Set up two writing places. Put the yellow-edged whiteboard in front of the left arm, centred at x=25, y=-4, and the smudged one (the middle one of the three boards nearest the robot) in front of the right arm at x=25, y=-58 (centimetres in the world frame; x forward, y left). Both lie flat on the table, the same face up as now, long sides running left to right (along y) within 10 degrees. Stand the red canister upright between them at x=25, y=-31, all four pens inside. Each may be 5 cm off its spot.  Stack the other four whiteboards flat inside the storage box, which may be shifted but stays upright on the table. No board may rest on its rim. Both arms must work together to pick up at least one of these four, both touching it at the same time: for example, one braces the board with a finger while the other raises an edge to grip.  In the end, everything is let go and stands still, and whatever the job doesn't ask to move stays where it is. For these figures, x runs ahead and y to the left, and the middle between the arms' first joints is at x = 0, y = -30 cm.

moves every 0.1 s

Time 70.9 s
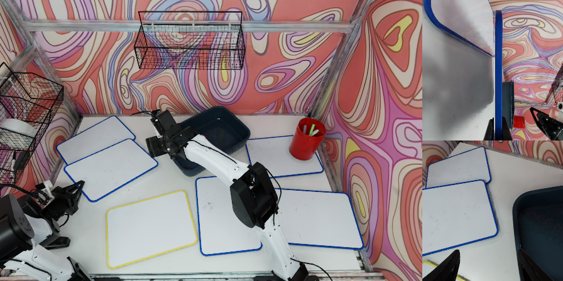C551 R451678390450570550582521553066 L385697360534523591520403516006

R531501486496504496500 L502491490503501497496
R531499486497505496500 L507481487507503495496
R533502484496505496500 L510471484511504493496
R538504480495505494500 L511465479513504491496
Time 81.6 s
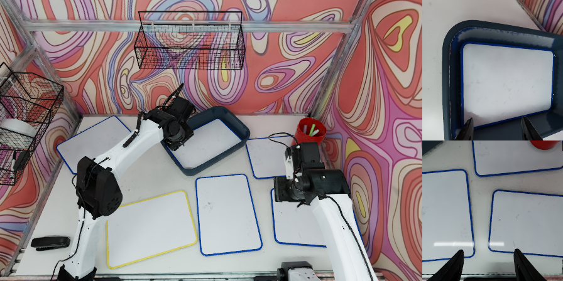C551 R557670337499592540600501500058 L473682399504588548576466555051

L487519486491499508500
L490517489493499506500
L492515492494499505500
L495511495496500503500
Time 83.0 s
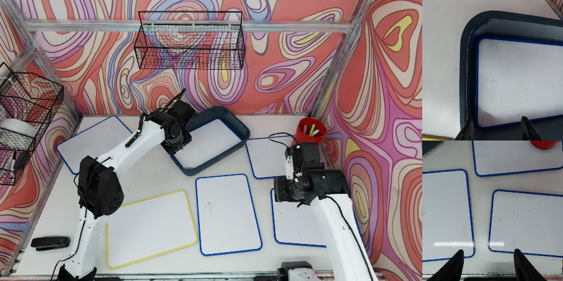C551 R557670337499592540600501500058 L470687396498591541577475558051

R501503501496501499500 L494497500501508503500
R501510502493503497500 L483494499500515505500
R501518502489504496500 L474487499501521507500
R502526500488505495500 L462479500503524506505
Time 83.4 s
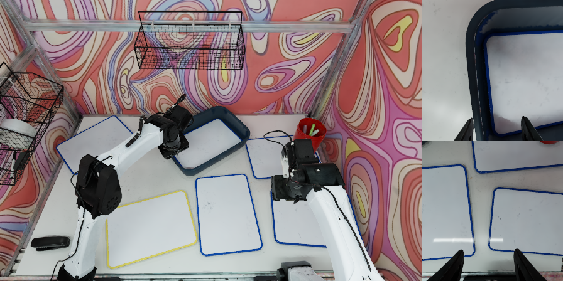C551 R556672338500594535600500500058 L467693394496593537586484549051

R503530499487505494500 L458471501504526505505
R504524497491505495500 L473470503506521501500
R504528495491505495500 L476473503506522501500
R505531493491505495500 L474480500504523502500
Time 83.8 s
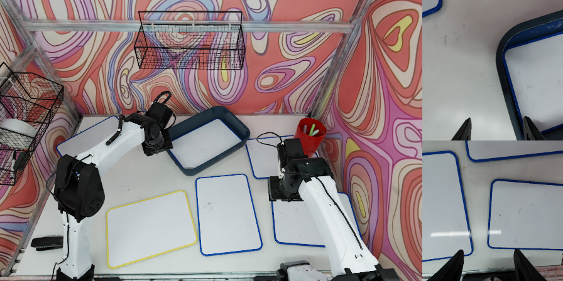C551 R556680338505597525600495498058 L452691393497593537595492529055

R505529494491504495500 L476483499503520502500
R505531493491504495500 L470480501504520503500
R505532492491504495500 L468479502505522503500
R504530491492504496500 L473479500504521502500
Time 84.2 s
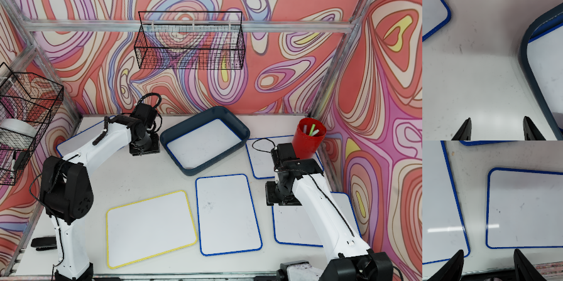C551 R556688336508598516600492496058 L440691392497594535599499511055

R504531490492504495500 L470480500504521502500
R505531489492504495500 L468481500505523503500
R505529489492503495500 L472483499504521502500
R506530488492504495500 L470482500505522502500
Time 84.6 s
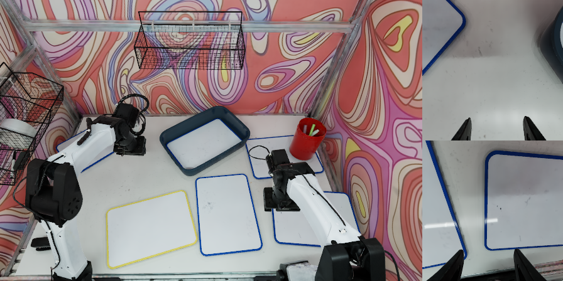C551 R556696334511599509599489495058 L427691391498594534600504494055

R505531488492503495500 L469482501505523503500
R505529488493503496500 L473483500505521502500
R505530488493503496500 L471483500505523503500
R506531489493503496500 L469483500505524503500
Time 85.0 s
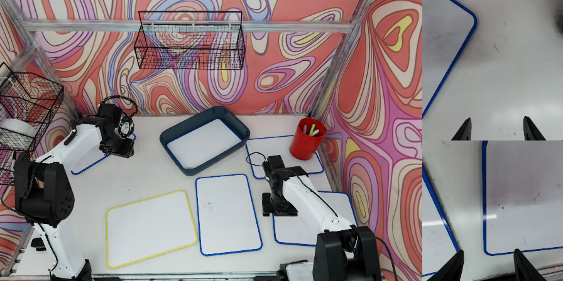C551 R556703332514599503599487494058 L415692390499594533596510475055

R505528490493503496500 L474484500505522503500
R505523491494502496500 L471484500505523503505
R505518492496502496500 L473485499505524504505
R505514492497502497500 L477485500505521502500
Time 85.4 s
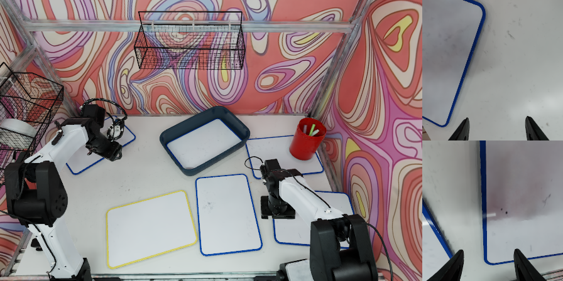C551 R556709331515599500599485493058 L404693390499595531589515457060

R505511491496502497500 L479486500505520502500
R505509491496501497500 L484486501505520502500
R505508491496501497500 L487487501505518502500
R505507490496501497500 L489488501505516501500
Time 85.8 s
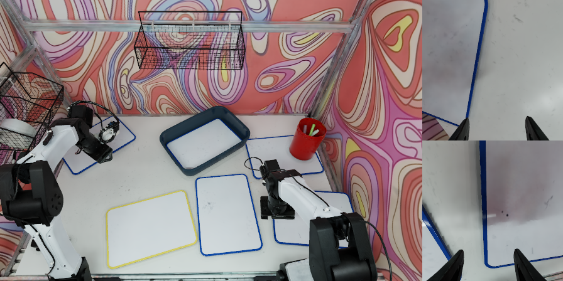C551 R557710332515599500599485492058 L396693389500595531580519443060

R505507489496501497500 L494488501505512499500
R504506490496501498500 L496490502504511499500
R503503494497500498500 L498490502504510499500
R502501497 L498491503504510499500
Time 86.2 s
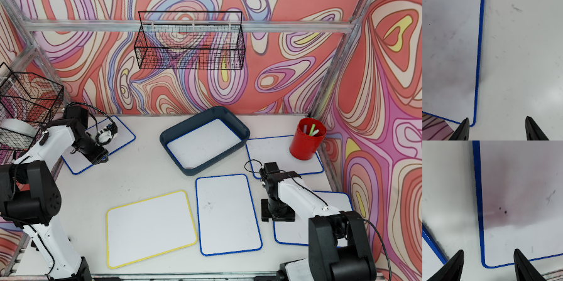C551 R558711330517599498598483492058 L393693389500595531573521436060

R501500497 L497492503504510499500
R500500498 L496494503504510499500
R500500498 L498494503504508498500
L501494503504506497500
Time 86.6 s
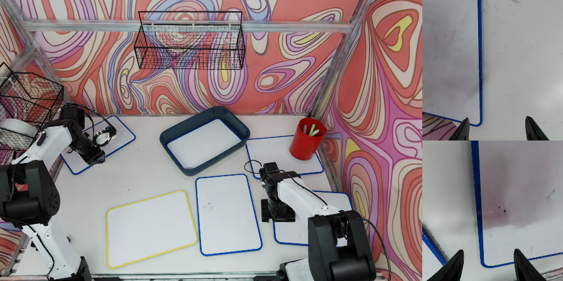C551 R558711329518598497598482493058 L390694388500595531568524430060

L503494503503505497500
L504494503503504496500
L504493503503503496500
L504493503503501495500
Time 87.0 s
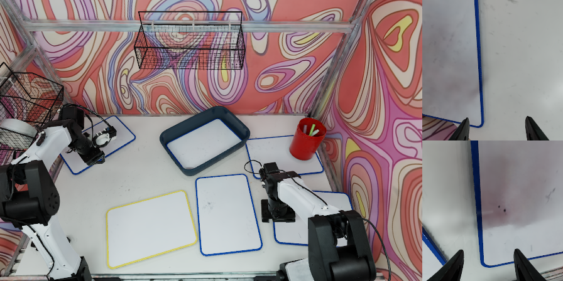C551 R558711329518598497598482493058 L390694388501595532565523428060

L504494503503501496500
L503494503503500497500
L502494502
L501495501
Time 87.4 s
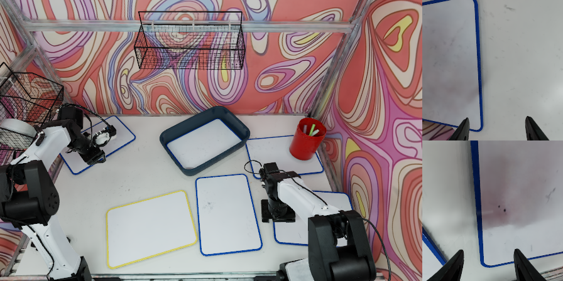C551 R558711329518598497598482493058 L391693389504594533565522428060

L500495500
L499496500
L499496500
L499497500
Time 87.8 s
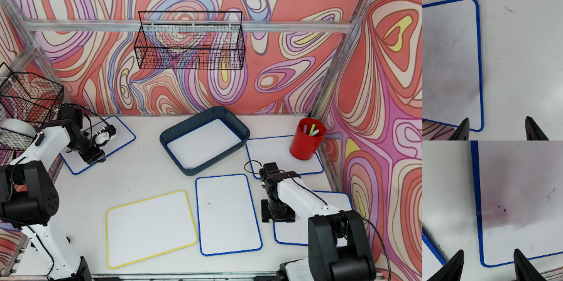C551 R558711329518598497598482493058 L391693389504594534565523428060

L500498500
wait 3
R499504502
R499510504
R499518504
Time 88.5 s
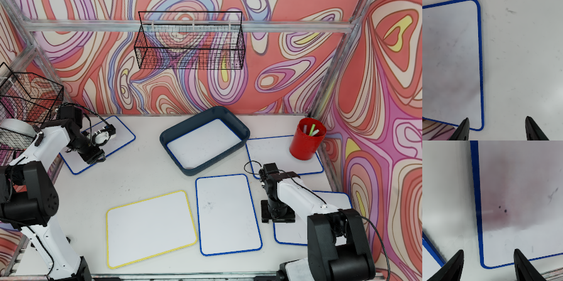C551 R558713329518598495598482493058 L391692389504594534566523428060

R499524504500500501500
R500522504
R500518506502500501500
R507515507
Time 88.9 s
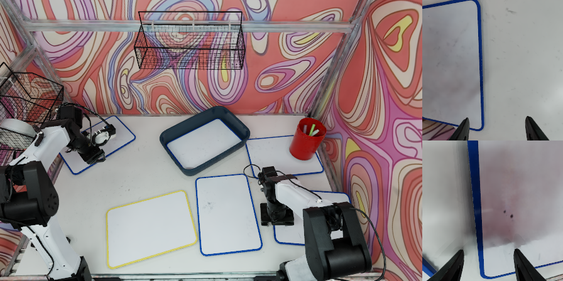C551 R558717328518598493598481494057 L391692389504594534566523428060

R514512506503500500500
R524508505
R533505504503500496500
R533503503502499494500
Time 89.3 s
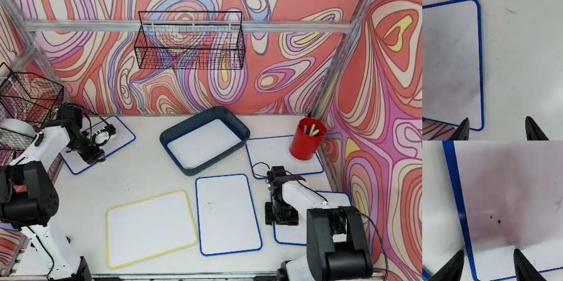C551 R561717329514599495599486492057 L391692389504594534566523428060

R534502501502497493500
R538502498502496493500
R531498496501495492500
R524498495499494493500
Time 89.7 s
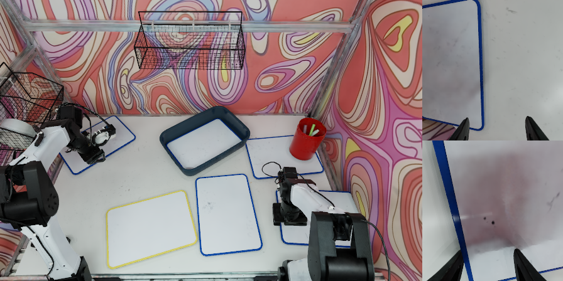C551 R568717328516599497598484493057 L391692389504594534566523429060

R518498496499495494500
R516499496500496495500
R516499495500497495500
R518500495500497494500
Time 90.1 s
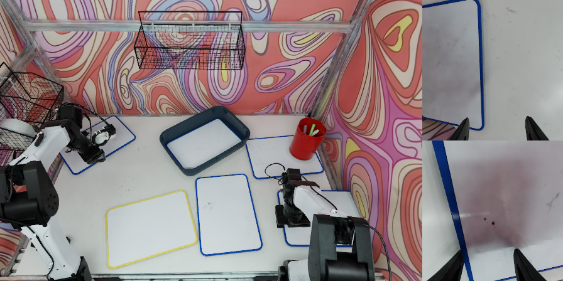C551 R570717327517599497599483497057 L391692389504594534566523429060

R519498495501497493500
R519498496501498493500
R518498497501499493500
R517498498500500492500
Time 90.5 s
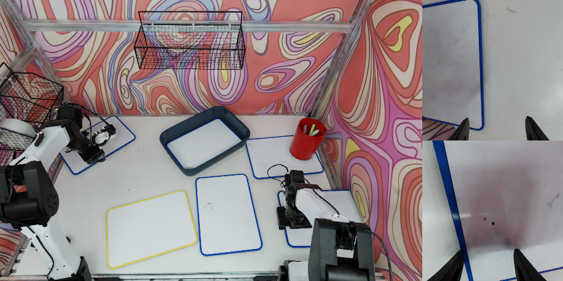C551 R571717326516599499599484499057 L391692389504594534566523429060

R517498498500500492500
R517498498499501492500
R500500500500500500500
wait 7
R505500500500500497500
R509501501500500495500
R516500501501500491500
R523499502501501487500
R526496501501501482500
R530494500500502478500
